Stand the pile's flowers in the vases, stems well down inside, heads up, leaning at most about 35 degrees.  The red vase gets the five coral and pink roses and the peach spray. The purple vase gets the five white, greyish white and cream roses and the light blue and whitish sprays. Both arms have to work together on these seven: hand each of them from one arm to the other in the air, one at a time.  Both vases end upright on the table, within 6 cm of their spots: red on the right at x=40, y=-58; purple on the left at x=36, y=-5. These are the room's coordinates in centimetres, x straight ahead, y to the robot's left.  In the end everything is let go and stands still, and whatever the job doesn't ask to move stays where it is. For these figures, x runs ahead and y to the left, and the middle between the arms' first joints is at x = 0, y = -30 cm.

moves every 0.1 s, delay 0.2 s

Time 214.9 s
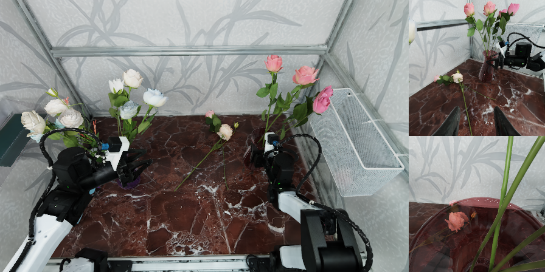C551 R555674380487514598599500513071 L458637339584513552553499415041

R498523498497498499490 L500484497502502497500
R498516498497498500490 L499485498502501498500
R499516497495499500490 L499485499503500498500
R499516497494499500490 L499485499503500498500
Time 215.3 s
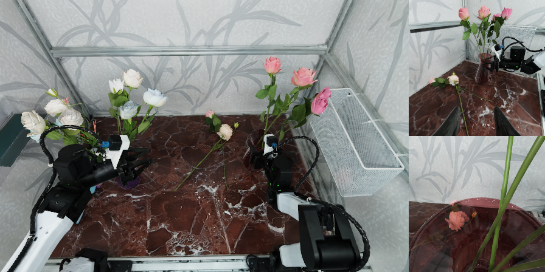C551 R555676380486511598599499515070 L459636338587511549549498413041

R500516498494500500490 L499488499
R500516498494500500490 L499492499
R500516498494500500490 L500497499
R500516498494500500490
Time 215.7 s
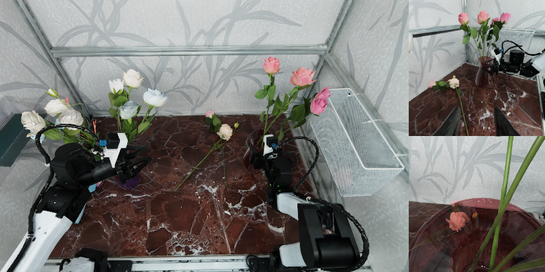C551 R555676380485511598599499515070 L459633338587509549549499413041

R500516498494500500490
R500515498494500500490
R500515498494500500490
R500515498494500500490
R500515498494500500490
R500514498494500500490
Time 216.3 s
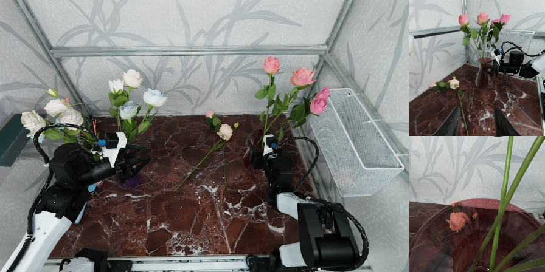C551 R555676380485511598599499515070 L458632338587508549549499413041

R500514498494500500490
R500514498494500500490
R500514498495500500490
R500514498495500500490
R500513498495500500490
R500512498495500500490
R500512498495500500490
R500512498495500500490
R500511498496500500490
R500511498496500500490
R501511498496500500490
R501511498496500500490
R500512498495500500490
R500511498496501500490
R500511498496501500490
R501511498496501500490
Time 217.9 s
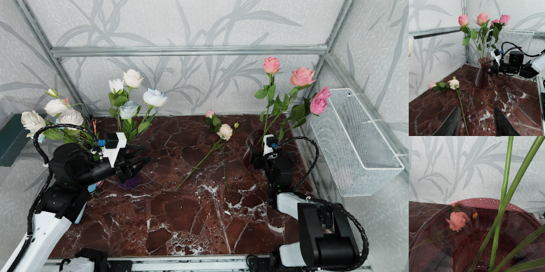C551 R555676380485511598599499516070 L458632338587508549549499413041

R500511498496500500519
R500511498496500500519
R500507499497500500516
R501468508511501500500
R501448514519501500500
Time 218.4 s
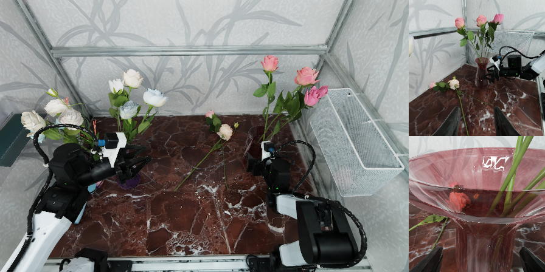C551 R555690376485528595599502516087 L458632338587508549549499413041

R500447514520501500500
R500450513519500500500
R501460510516500500500
R503472497511501500500
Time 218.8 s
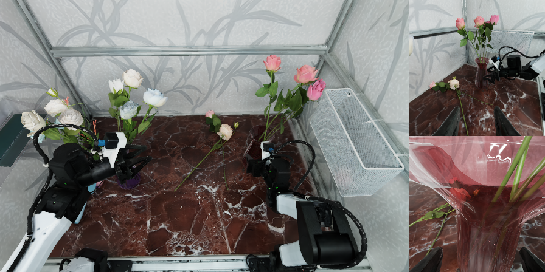C551 R555688377485527595599501516087 L458632338587508549549499413041

R502481485508500500500
R505485470505500500500
R507495459
R506505467
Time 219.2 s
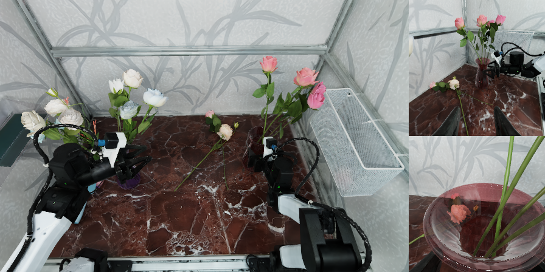C551 R555678377485516598599500515087 L458632338587508549549499413041

R500511466493500501460
R496518463488501502460
R496521468488501502471
R487525483483504505491
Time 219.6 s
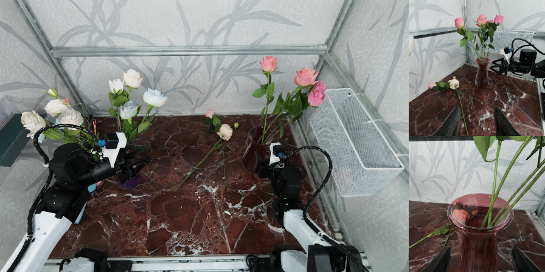C551 R557671366486510599599499514059 L458632338587508549549499413041

R479536498475507507495
R473537505469509509500
R477524508472514509500
R482520509473517509500
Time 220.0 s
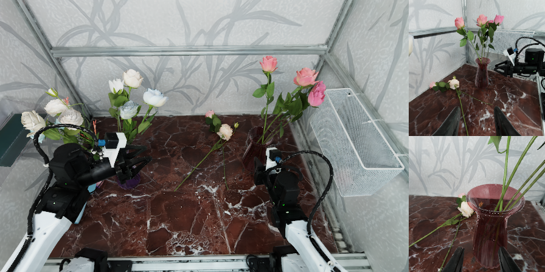C551 R548674361485525596599506514040 L458632338587508549549499413041

R482523507473517509500
R482525507472517509500
R481525506472517509500
R479524507472517508500
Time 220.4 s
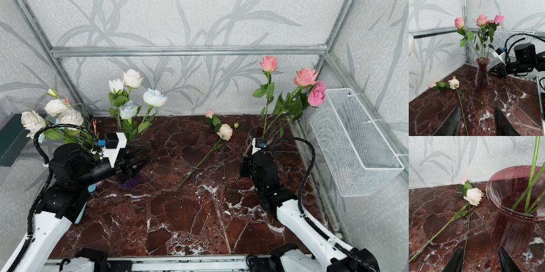C551 R538675365491546589599517501040 L458632338587508549549499413041

R479525506472516508500
R478525506472515508500
R478526505472515507500
R476526505472514507500
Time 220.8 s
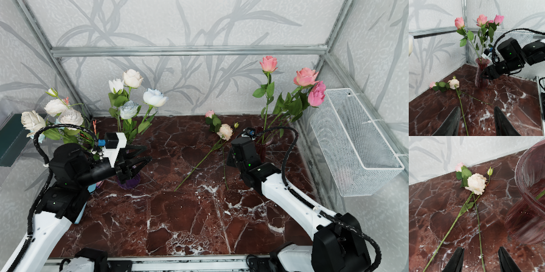C551 R530677370496563578596524486040 L458632338587508549549499413041

R474528505472513507500
R473529504471512508500
R473529504470512508500
R482526496476508505500
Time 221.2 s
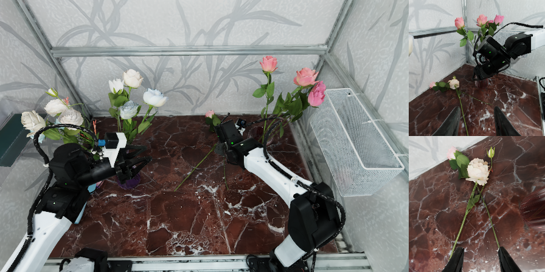C551 R521679377498578563591527469040 L458632338587508549549499413041

R484525494477507504500
R486525491478507503500
R483522498479507503500
R490523494483505502500
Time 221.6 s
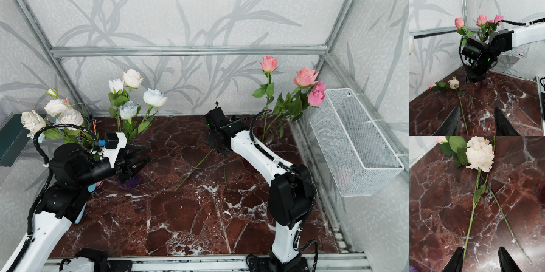C551 R513681381496588548586528456040 L458632338587508549549499413041

R493523490483504501500
R494521490485504500500
R492518496486504501500
R494520495487503500500
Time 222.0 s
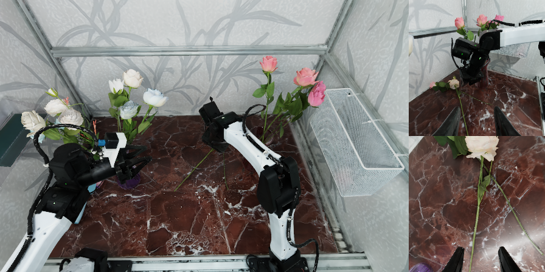C551 R508683384493593537582526449040 L458632338587508549549499413041

R496521493487503499500
R497520493487503499500
R496519495488503499500
R497520495488502499500
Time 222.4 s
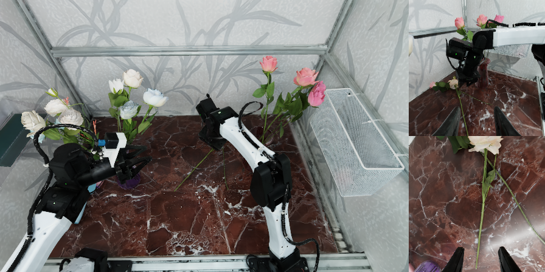C551 R505683385492594532580525445040 L458632338587508549549499413041

R499520492489502498500
R502520491490501498500
R503518490492501497500
R503517492493501497500
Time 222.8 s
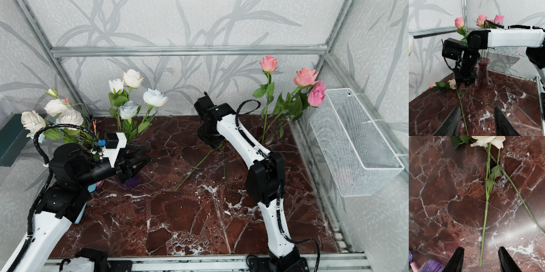C551 R503684386491595528579524443040 L458632338587508549549499413041

R502517493493501497500
R503517494494501497500
R502515495495501498500
R501510496496500499500
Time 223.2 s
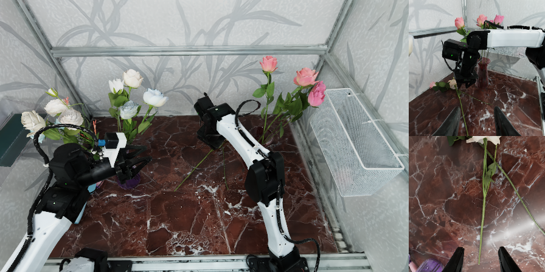C551 R504685385492596526579522442040 L458632338587508549549499413041

R501506497
R501506497
R501503499
R500501499
